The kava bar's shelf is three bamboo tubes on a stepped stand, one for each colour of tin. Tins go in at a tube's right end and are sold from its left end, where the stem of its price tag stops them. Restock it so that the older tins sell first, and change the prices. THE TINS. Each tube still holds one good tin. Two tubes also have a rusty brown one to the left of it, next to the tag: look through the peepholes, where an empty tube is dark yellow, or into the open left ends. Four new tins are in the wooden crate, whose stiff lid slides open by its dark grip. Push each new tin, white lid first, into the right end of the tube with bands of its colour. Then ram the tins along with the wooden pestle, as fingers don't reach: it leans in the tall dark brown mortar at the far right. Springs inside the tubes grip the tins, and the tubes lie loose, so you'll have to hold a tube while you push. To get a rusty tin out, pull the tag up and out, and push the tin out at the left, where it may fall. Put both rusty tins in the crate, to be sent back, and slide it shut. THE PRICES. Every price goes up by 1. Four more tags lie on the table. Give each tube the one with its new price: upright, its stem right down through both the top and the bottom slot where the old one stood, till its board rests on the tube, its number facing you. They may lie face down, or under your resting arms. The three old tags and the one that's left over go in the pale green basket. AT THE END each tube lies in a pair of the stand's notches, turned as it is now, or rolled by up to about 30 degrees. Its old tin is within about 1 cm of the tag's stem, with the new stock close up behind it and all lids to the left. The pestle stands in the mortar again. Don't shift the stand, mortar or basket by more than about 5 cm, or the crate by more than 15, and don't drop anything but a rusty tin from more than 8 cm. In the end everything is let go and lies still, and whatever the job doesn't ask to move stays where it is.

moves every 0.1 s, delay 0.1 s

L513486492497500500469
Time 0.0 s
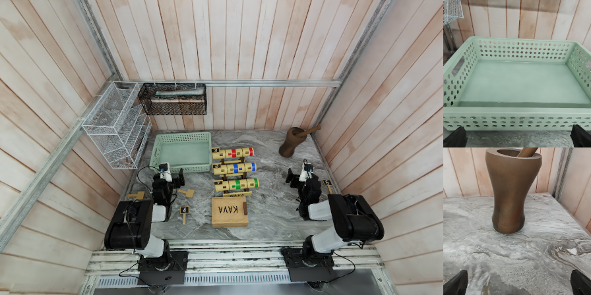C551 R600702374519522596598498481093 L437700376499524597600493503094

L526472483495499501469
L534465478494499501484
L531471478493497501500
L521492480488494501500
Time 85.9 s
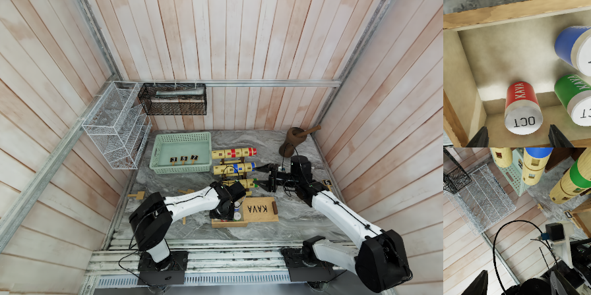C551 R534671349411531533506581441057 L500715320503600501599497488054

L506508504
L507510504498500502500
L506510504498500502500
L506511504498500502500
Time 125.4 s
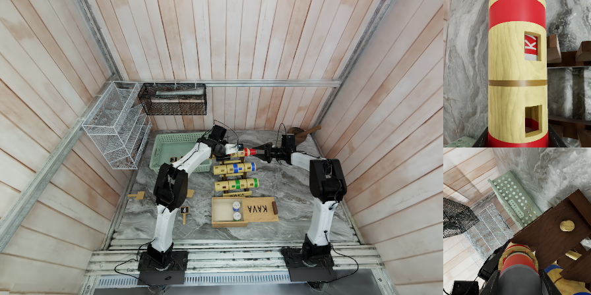C551 R543697402411532532508580441034 L510698399542581540509540409046

R494499499
R495499499
R495499499
R495499499
R495499499
R495499499
R495499499
R497499500
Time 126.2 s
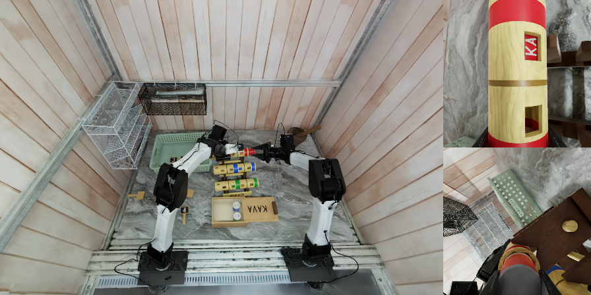C551 R542697402411532531508581441034 L510698399542581540509540409046

hold
hold
R496499500
R494499500501499500490
R491499499501498500490
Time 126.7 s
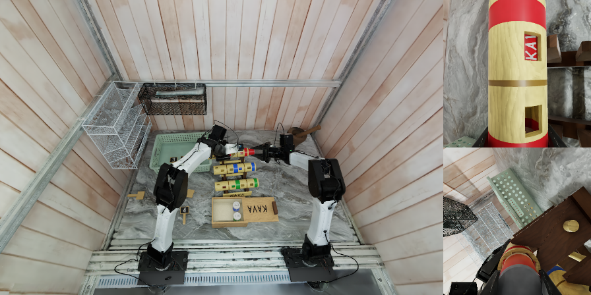C551 R541697402410532531508580441034 L510698399542581540509540409046

R491499500
R493498500501498500490
R497498500
hold
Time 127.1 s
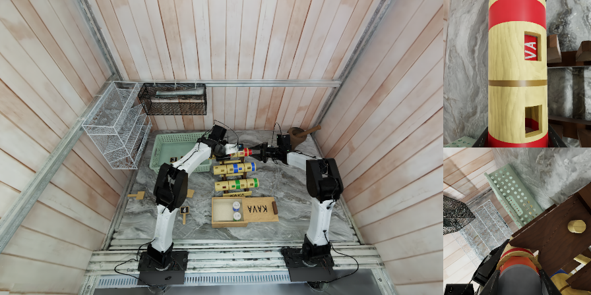C551 R538697402410532529510581442034 L510698400542581540509540409046

R501498500
R501498500
R501498500
R501498500
R501498500
R501498500
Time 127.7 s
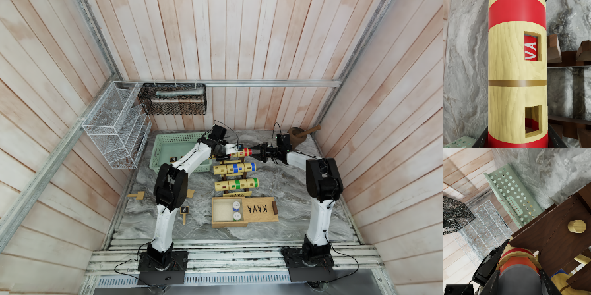C551 R538697402410532529510580441034 L510698400542581540509540409046

hold
hold
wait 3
R501499500501500500524 L501500500500501500518
R501499500501500500524 L501500500500501500518
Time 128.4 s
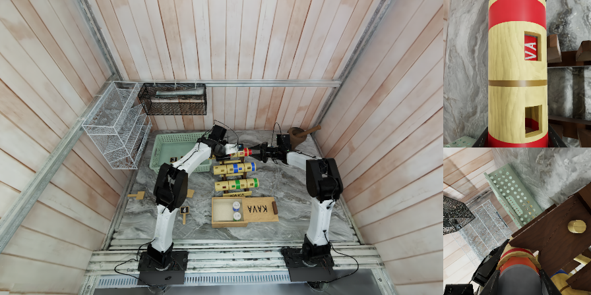C551 R538697402410532529510581442038 L510698400542581541509540409048

R501499500500500500517 L501500499500501499512
R502502502 L503498497
R504503503 L503499497
R504504502 L503499497
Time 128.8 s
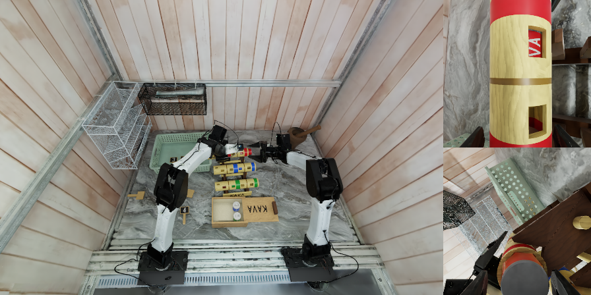C551 R537696401409530527510582443058 L509699400540582542510541409062

R518504504499503499500 L496488492501501498500
R533503505499503499500 L490478487502500497500
R532503504 L489476487502500497500
R537499496495501498500 L488461487505500496500
R536496485491498498500 L487457484505500496500
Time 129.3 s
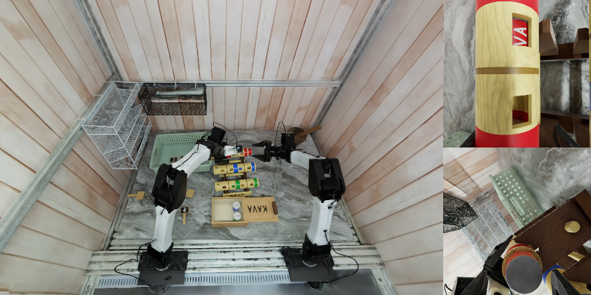C551 R546696403410532531509582443058 L507698398540582541510541409062

R536493476488496498500 L486458480505501497500
R530487465486495499500 L493466470502505498500
R525482456484495499500 L499475460500510500500
R518478448482495499500 L505483452497514502500
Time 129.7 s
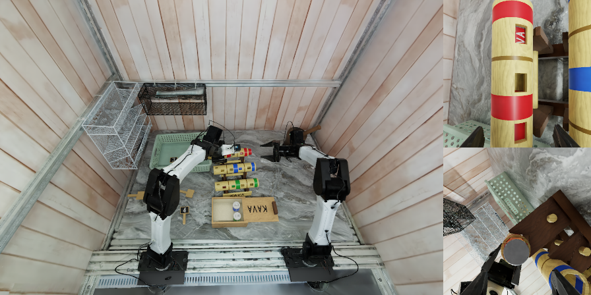C551 R555695399411536526513577437058 L505691393542580543510543410062

R511480458486496500500 L505488461497512502500
R502479457486496500500 L509488458497513501500
R496481454485496500500 L508490455497513502500
R493478449483496499500 L507490448496515502500
